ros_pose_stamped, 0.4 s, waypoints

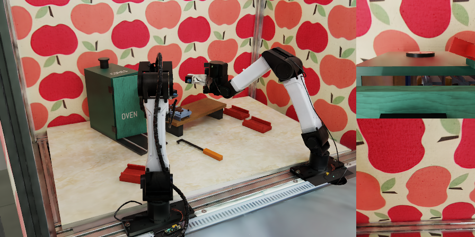R 559 -178 222, 93 -36 0, 0 0 100, 91. L 489 168 210, 100 2 0, 0 -1 -100, 50. Camera -699 577 632, 83 -40 -40, -43 -90 0
right_pose: {position: {x: 0.5590, y: -0.1783, z: 0.2224}, orientation: {x: 0.583, y: 0.397, z: 0.400, w: 0.585}}
right_gripper: {position: 0.0906}
left_pose: {position: {x: 0.4889, y: 0.1684, z: 0.2100}, orientation: {x: -0.508, y: 0.493, z: -0.495, w: 0.504}}
left_gripper: {position: 0.0500}

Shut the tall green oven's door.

right_pose: {position: {x: 0.5590, y: -0.1784, z: 0.2224}, orientation: {x: 0.583, y: 0.397, z: 0.400, w: 0.585}}
right_gripper: {position: 0.0916}
left_pose: {position: {x: 0.5120, y: 0.1712, z: 0.2064}, orientation: {x: -0.553, y: 0.451, z: -0.441, w: 0.545}}
left_gripper: {position: 0.0471}
